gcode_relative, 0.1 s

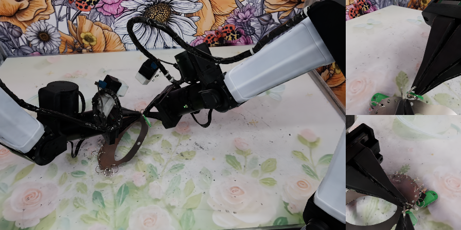R 310 3 80, 30 77 -57, 89 -44 -13, 1. L 314 39 67, 48 -82 -31, -86 -51 3, 2. Camera -137 -39 512, 71 -3 -71, -6 -100 -2

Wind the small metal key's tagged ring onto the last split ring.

T1 G91 G1 X0.9 Y0.0 Z-0.1 A0.0 B0.0 C0.0 S0.0
T2 G91 G1 X0.0 Y0.0 Z0.0 A0.0 B0.0 C0.0 S0.0
